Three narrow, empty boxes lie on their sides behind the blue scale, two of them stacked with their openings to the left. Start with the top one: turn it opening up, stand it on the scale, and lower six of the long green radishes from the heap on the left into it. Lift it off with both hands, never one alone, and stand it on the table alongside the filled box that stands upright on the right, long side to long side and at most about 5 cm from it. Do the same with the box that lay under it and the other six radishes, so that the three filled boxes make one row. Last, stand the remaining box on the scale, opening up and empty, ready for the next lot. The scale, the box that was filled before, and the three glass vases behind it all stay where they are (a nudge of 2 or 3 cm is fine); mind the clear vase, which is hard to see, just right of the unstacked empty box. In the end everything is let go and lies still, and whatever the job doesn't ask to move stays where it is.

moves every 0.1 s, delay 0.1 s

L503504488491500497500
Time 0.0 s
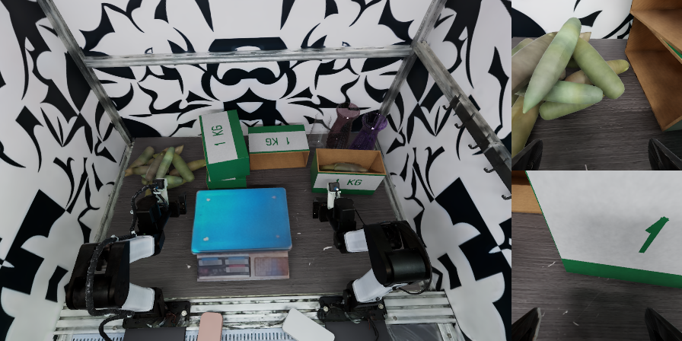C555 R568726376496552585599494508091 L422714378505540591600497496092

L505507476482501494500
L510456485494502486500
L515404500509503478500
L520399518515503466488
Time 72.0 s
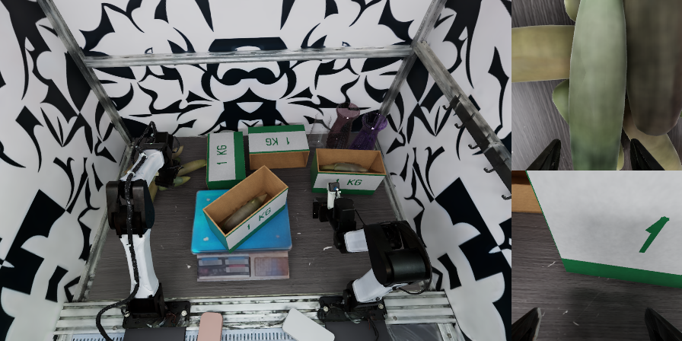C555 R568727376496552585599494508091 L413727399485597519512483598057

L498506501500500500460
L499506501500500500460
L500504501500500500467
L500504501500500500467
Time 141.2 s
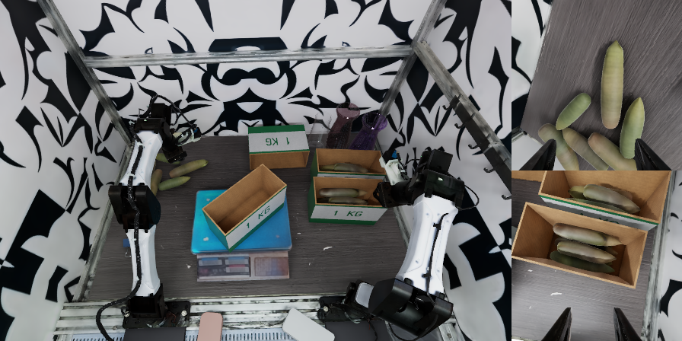C555 R593673351490587548598500520036 L426699416505592539543533416068

L499513497496500498500
L499513497496500498500
L499512497496500499500
L498510497496500499500
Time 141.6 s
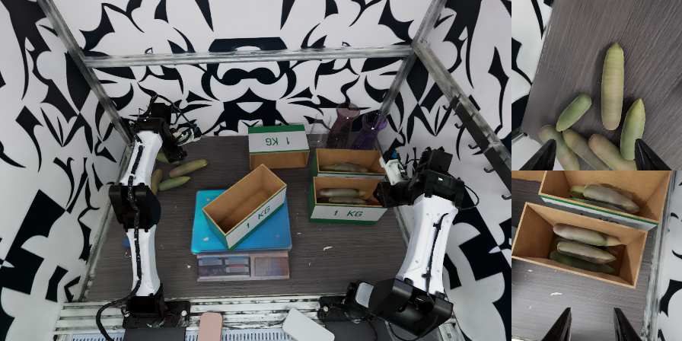C555 R593673351490587549598500520036 L426700416506592539543533416068

L499508497497500500500
L499502497
L500497498
L500497498
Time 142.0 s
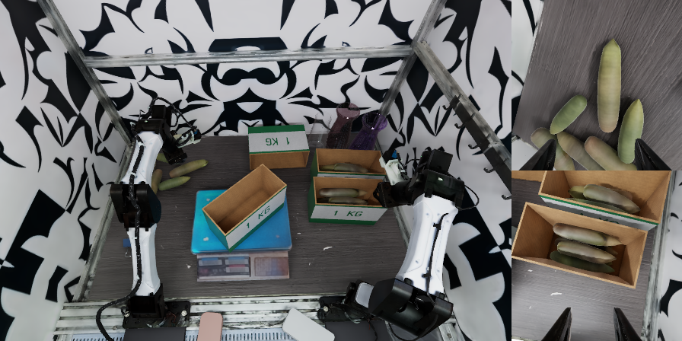C555 R593673351490587549598500520036 L426703416506593536543530415068

L500497498
L500496499
L500496500
L500497499
L500496500
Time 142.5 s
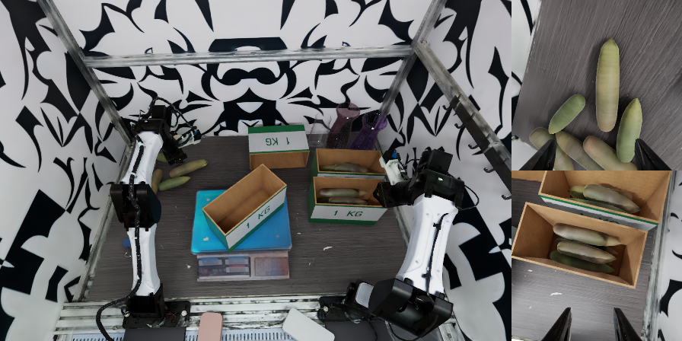C555 R593673351490587549598500520036 L426703415506593535543529415068

L500496500
L500496500
L500496500
L500496500
L500497500
L500497500
L500497500
L500497500
L501509503499501496500
L502522505497503493500
L501540510495503492500
L499558516494502493500
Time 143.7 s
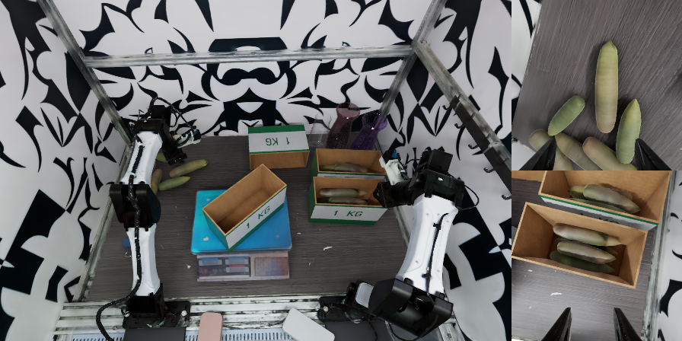C555 R593673351490587549598500520036 L426703415508593535543529414068

L501569517493501495500
L505569515494501497500
L508559512496501497500
L509553510497501498500
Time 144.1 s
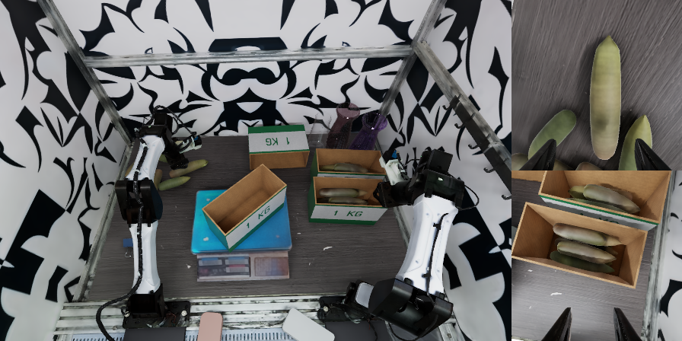C555 R593673351490587549598500520036 L425718419512594530543522413068

L508550508496501498500
L508551504495500498500
L508543500494500498500
L508533499495500498500
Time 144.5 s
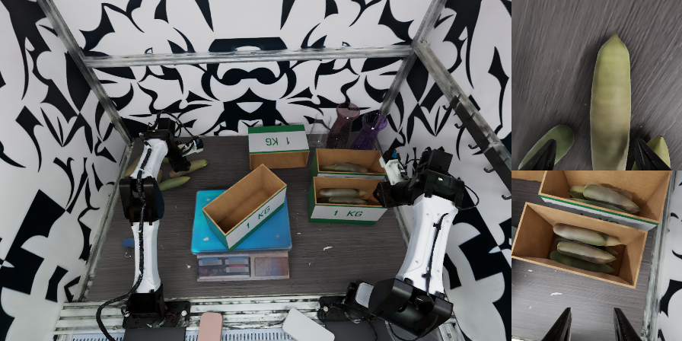C555 R593673351490587549598500520036 L425725421512594531543523413068

L507527499496500498500
L507525499496500498500
L507525498496500498500
L507525497495500498500
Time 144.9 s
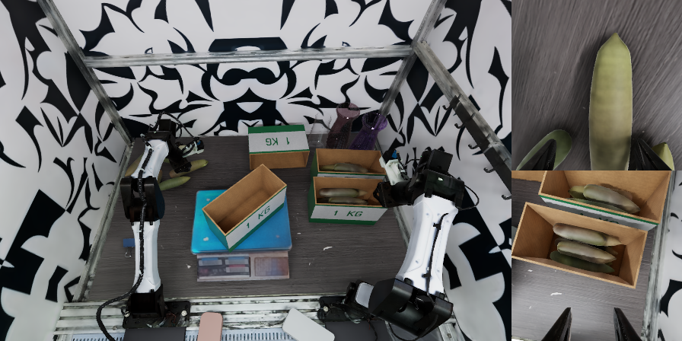C555 R593673351490587549598500520036 L425727422513594530543522413068

L506523497496500498500
L504516497496500499500
L502506499
hold
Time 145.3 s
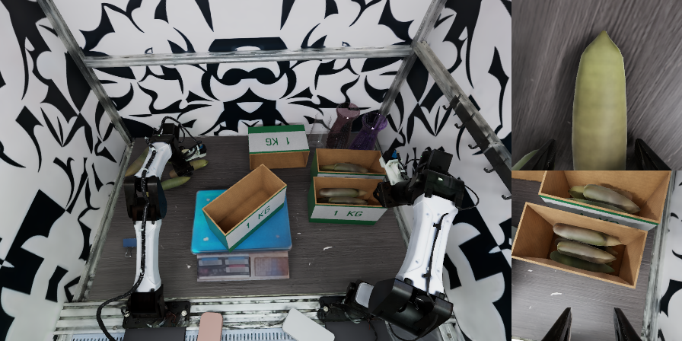C555 R593673351490587549598500520036 L427734421514596526543518412068

L499495501
L499495501
L499496500
L499498500
